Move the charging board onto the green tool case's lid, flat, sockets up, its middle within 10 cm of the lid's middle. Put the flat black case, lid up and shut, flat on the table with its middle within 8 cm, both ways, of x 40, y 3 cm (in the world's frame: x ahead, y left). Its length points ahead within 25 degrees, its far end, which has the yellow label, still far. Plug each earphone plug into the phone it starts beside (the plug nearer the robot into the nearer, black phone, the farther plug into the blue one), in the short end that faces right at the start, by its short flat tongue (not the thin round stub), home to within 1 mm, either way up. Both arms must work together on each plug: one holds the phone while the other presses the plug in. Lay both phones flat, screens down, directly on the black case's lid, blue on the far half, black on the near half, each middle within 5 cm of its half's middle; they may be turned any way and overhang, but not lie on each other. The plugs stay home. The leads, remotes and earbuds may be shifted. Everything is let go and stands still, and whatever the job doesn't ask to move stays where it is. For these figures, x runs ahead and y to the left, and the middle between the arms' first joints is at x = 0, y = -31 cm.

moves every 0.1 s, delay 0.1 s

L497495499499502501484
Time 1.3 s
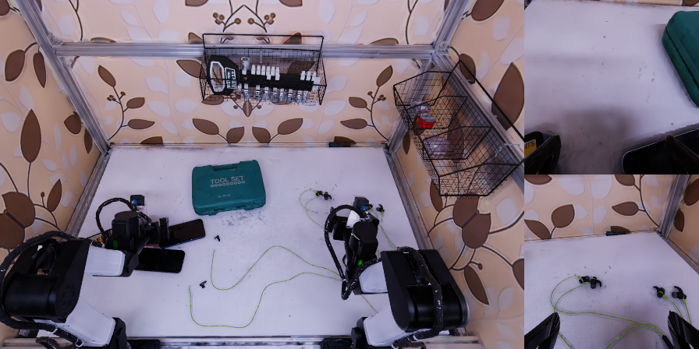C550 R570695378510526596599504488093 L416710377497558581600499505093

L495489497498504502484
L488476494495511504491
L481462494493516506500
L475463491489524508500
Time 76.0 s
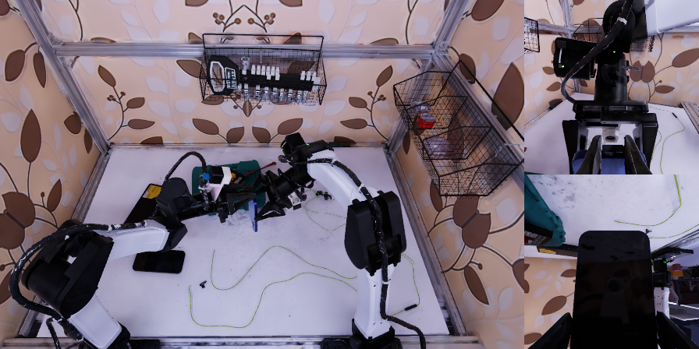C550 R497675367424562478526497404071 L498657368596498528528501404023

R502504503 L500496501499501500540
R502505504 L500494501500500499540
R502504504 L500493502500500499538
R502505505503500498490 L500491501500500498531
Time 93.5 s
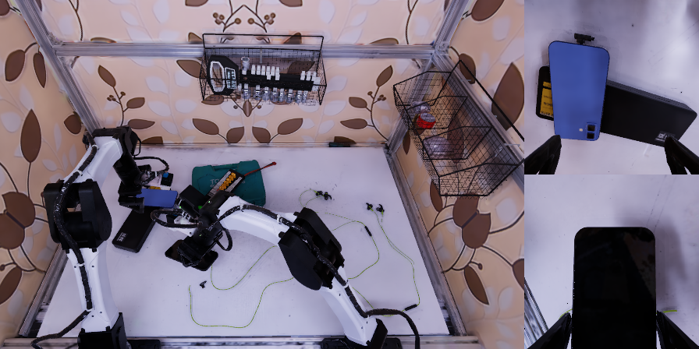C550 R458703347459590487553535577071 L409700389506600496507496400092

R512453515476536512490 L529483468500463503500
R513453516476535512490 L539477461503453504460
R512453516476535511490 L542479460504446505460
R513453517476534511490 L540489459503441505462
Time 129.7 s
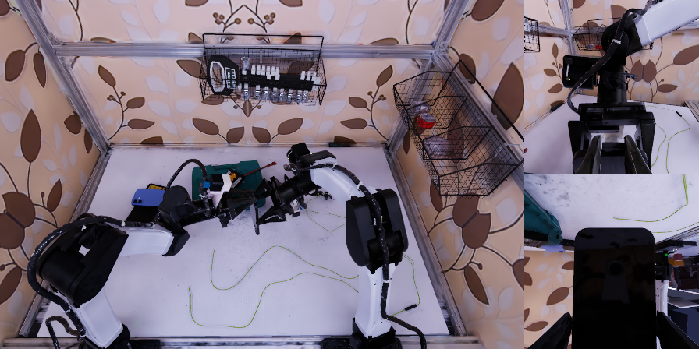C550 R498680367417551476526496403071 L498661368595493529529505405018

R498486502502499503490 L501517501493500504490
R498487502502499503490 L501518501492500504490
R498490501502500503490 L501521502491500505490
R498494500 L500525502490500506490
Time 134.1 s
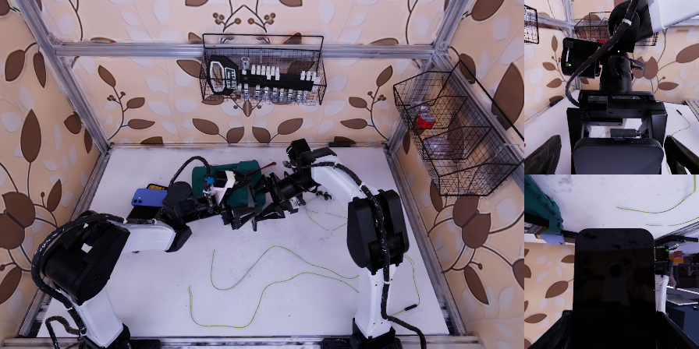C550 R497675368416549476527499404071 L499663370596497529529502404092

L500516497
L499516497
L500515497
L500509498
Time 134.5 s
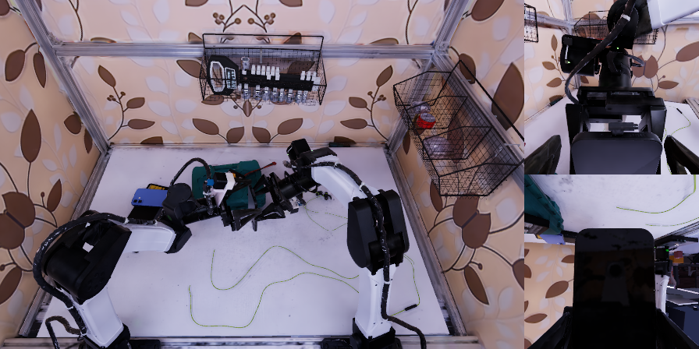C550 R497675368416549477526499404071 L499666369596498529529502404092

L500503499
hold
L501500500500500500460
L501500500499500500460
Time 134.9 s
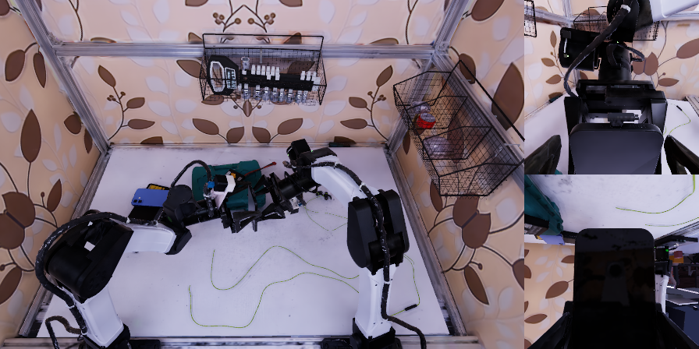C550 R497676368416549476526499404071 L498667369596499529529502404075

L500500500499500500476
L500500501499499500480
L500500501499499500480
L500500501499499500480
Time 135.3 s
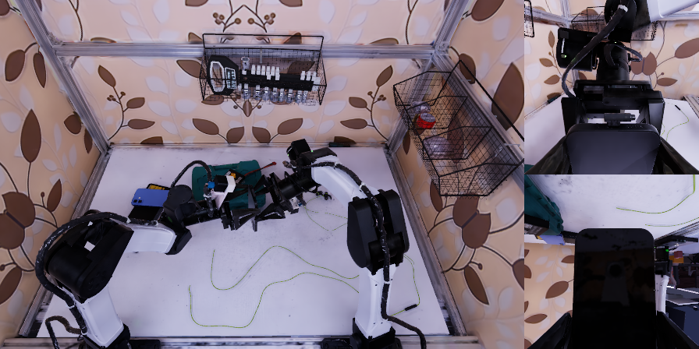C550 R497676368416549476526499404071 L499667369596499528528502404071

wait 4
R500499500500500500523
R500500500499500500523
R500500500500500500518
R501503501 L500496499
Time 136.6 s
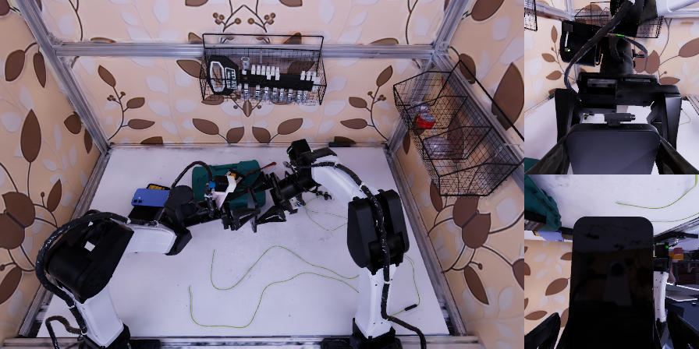C550 R497675367415547476527498404092 L498668369595500530530499405071

R521491507 L473494493503497505490
R525488508 L458497497505489516490
R526488506 L450502499507483526490
R520491501 L445519502505480541490
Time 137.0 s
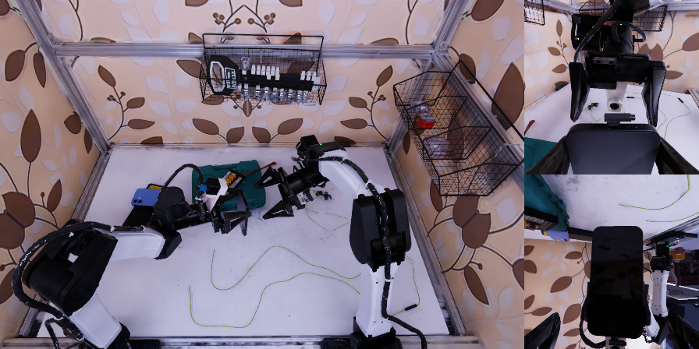C550 R504671371414547478525500403092 L488666367592509537537505407071

R515495498499498498500 L441539506501478553490
R508498496499498498500 L437556508493483562490
R504500497499498498500 L433560508488489567490
R503501498 L428557502483500568490
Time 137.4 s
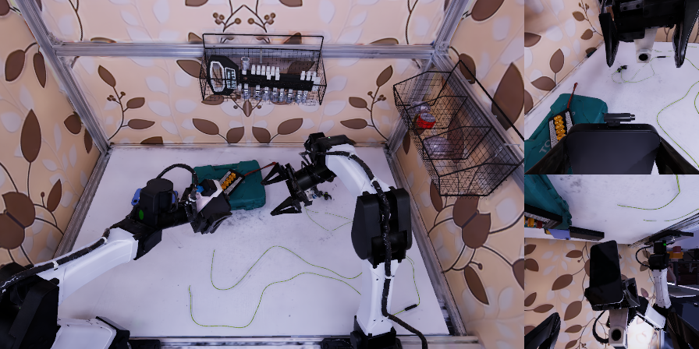C550 R507669371415547477526499403092 L473673370569549554547527416071

R502501499 L427555496478509568490
R502501500 L426555489470519563490
R502501501 L426553482464526558490
R502501501 L424547477464528547490
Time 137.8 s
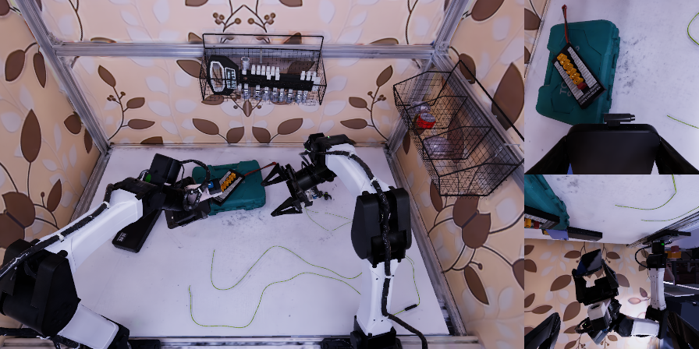C550 R507669370415547476527498404092 L452687376526592530516527405071

L424541473465527538490
L422537472473521525490
L422533477480515516490
L430529482487511508490
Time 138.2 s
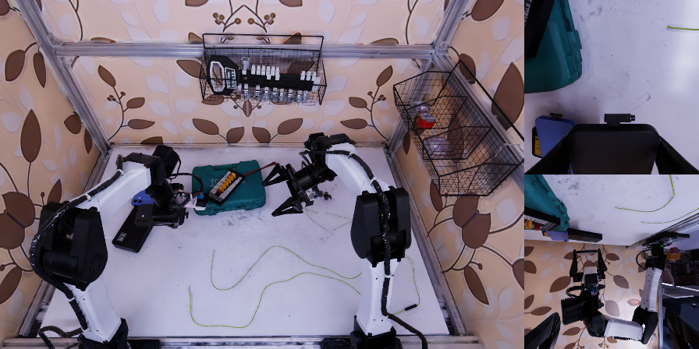C550 R508669370416548476527498404092 L432697374506600508498508400071

L440529484490508505490
L463526485492507502490
L479521488493506501490
L492516489494505500490
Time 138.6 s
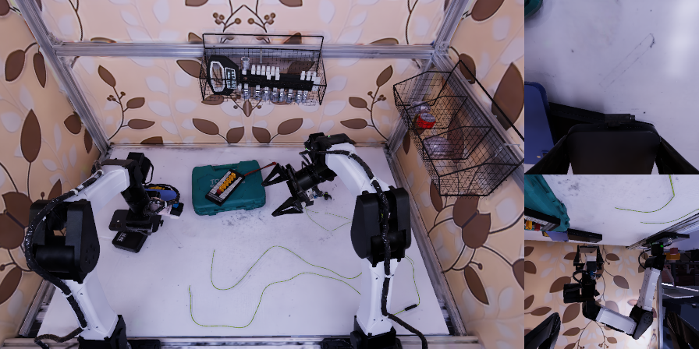C550 R508669370416548476527498404092 L417704373502600504494504400071

L496514489494504500490
L498518485494503500490
L498521483493502500490
L497523482493501500490
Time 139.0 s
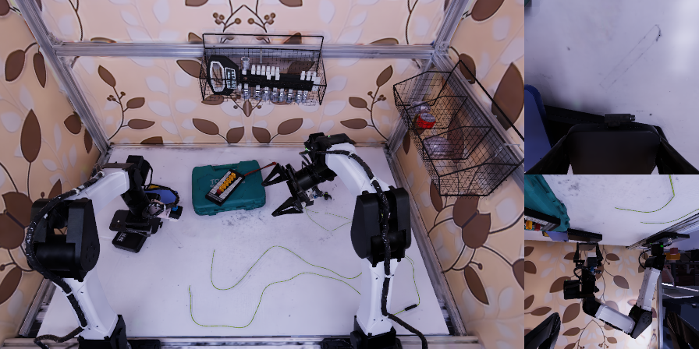C550 R508669370416548476527498404092 L417708373502600505491505400071

L497523483493501500490
L498521485494501500490
L498519486494501500490
L497515487494501500490
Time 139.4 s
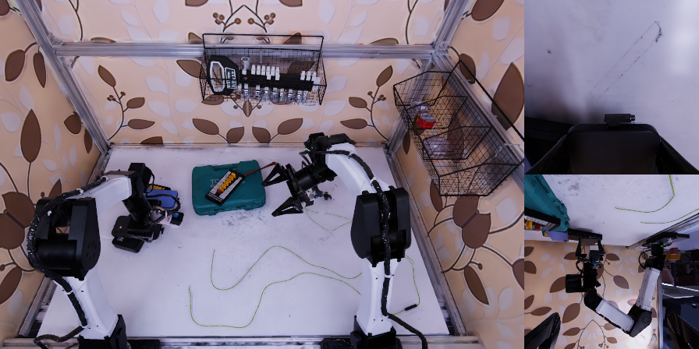C550 R508669370416548476527498404092 L417713372502600504491505401071

L497512488493501500490
L497509487493501500490
L497508486493501500490
L497508486493501500490
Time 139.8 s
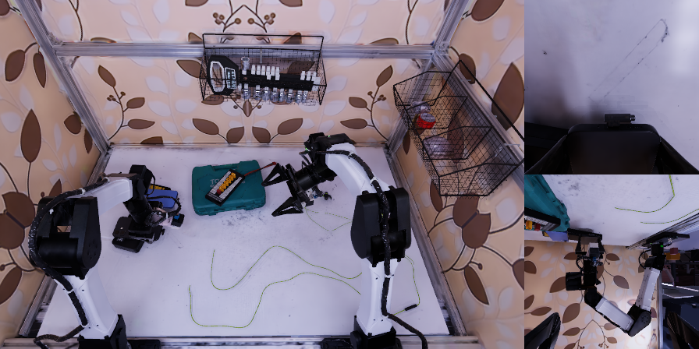C550 R508669370416548476527498404092 L417714372502600505491505401071

L497508486493500500490
L497508486493501500523
L497508486493501500523
L497507486493500500518
L498505487494500500500
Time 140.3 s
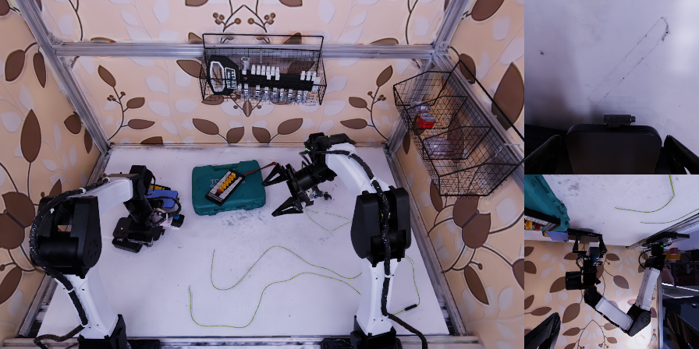C550 R508669370416548476527498404092 L417716371502600503490504401092

L499502489495500500500
L500500492496500500500
L500498499
L501497505
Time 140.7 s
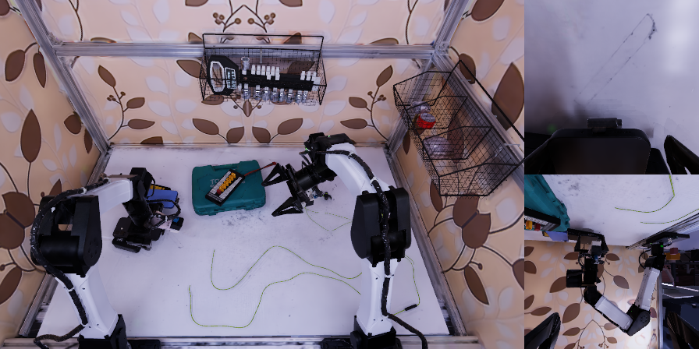C550 R508669370416548476527498404092 L416717369502600499490499401092

L501496507
L501494508
L501494508
L501494507
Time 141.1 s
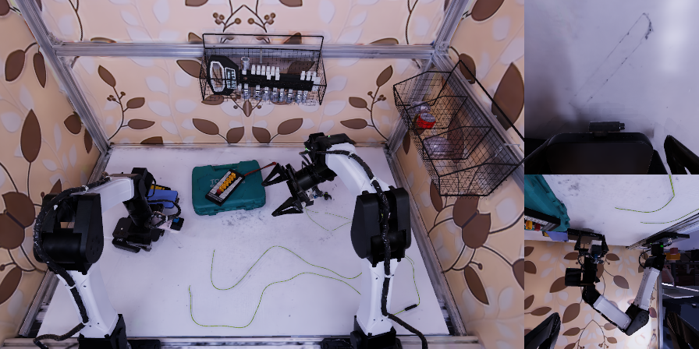C550 R508669370416548476527498404092 L416717369502600497490497401092

L501494508503500499500
L501495507
L501497505
L501498503
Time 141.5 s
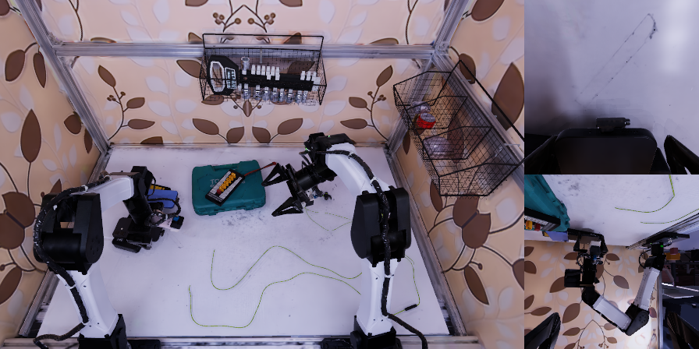C550 R508669370416548476527498404092 L416716370502600498490498401092

L501498503
L501499502
L501499502
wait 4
L500494501
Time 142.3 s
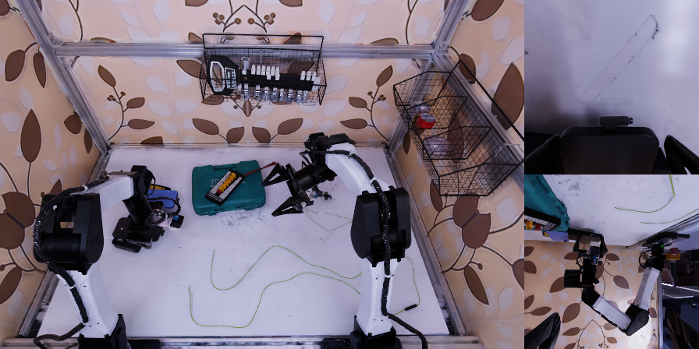C550 R508669371416548476527498404092 L416716370502600498490499401092

L500489501
L500477500
L500467498
L500465495
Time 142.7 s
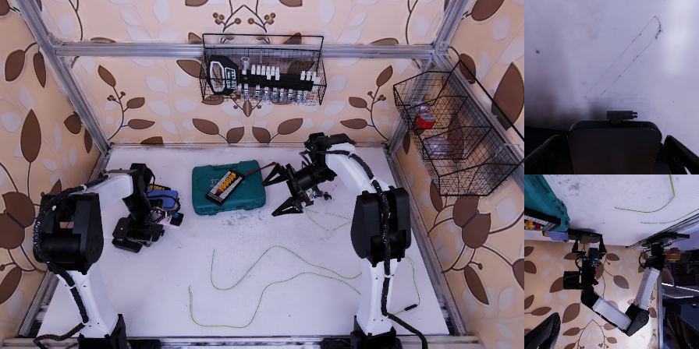C550 R508669371416548476527498404092 L416712372503600500490500401092

L500466493
L495473491
L490478490497499501500
L478479494
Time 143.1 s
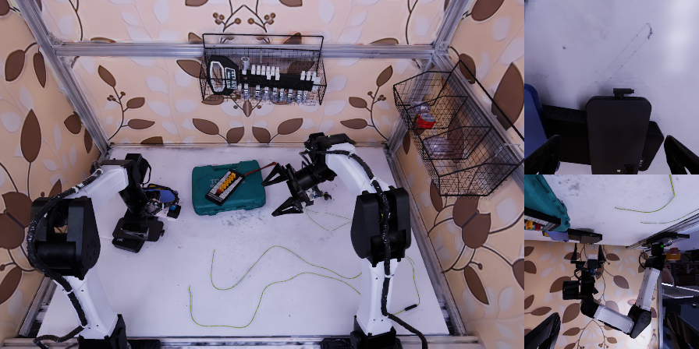C550 R508669371416548476527498404092 L415704373503600501490501400092

L468477497
L469479498
L475485496
L488493492496503500500
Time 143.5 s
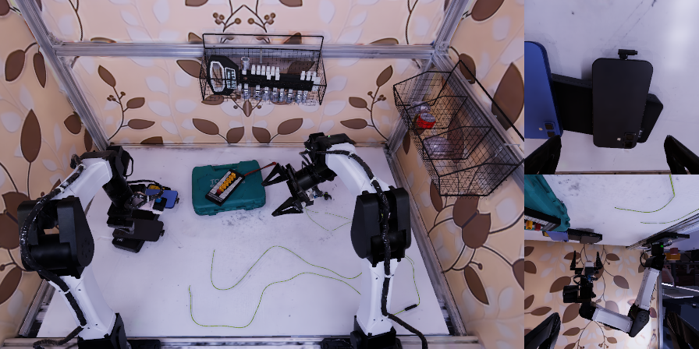C550 R508669371416548476527498404092 L405698374502600503493503400092

L497497492496503500500
L500500493497502500500
L501501494497502500500
L501501494497501500500
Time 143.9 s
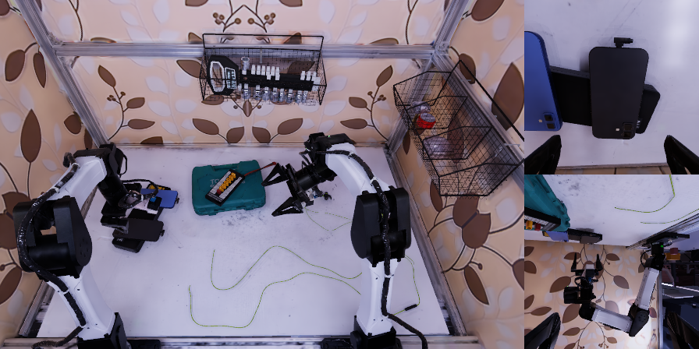C550 R508669371416548476527498404092 L404697373503600502491502400092

L501501494
L501501495
L500501497
hold
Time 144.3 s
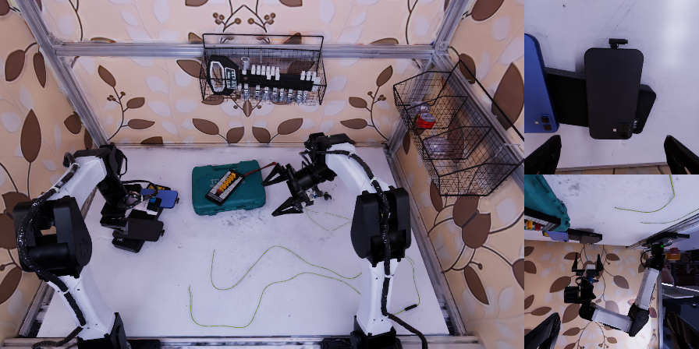C550 R508669371416548476527498404092 L404697372503600500491500400092

hold
hold
hold
hold
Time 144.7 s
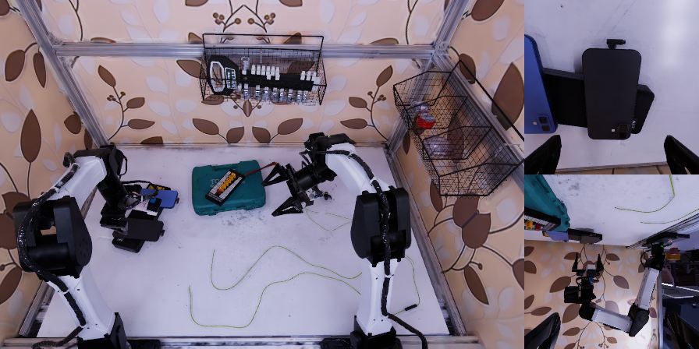C550 R508669371416548476527498404092 L404697372503600499490499400092

hold
hold
hold
hold
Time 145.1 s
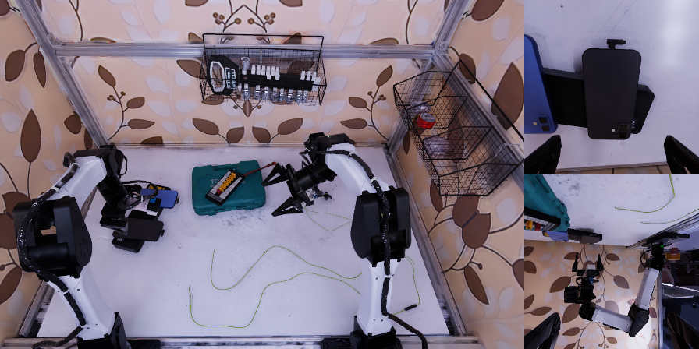C550 R508669371416548476527498404092 L404697372503600499490499400092

hold
hold
hold
hold
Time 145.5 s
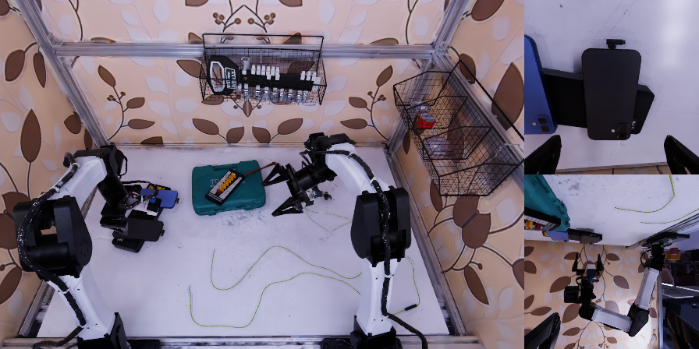C550 R508669371416548476527498404092 L404697372503600499490499400092

hold
hold
hold
hold
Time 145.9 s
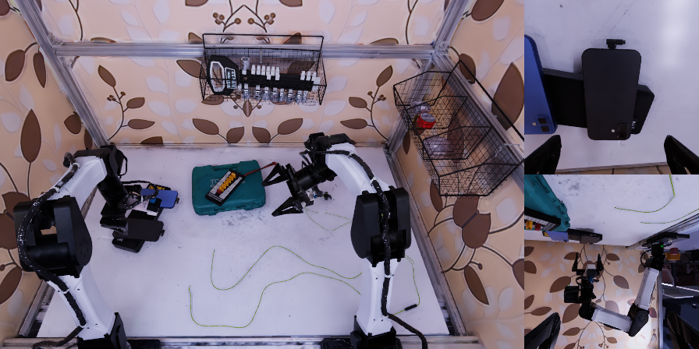C550 R508669371416548476527498404092 L404697372503600499490499400092

done
